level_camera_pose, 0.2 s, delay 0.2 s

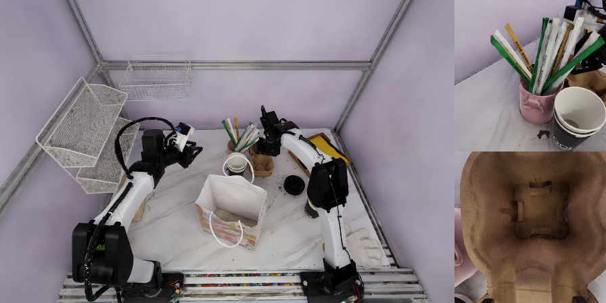R 163 777 627, -16 92 35, 98 18 -3, 46. L -111 622 524, 67 36 65, 71 -4 -70, 30. Camera 876, 0 78 63, 100 0 0
R541694407484592535598518497046 L472655381567536565571496430030

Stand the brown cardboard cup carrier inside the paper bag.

R541694407484592535598518497045 L470655390558526577580500440030
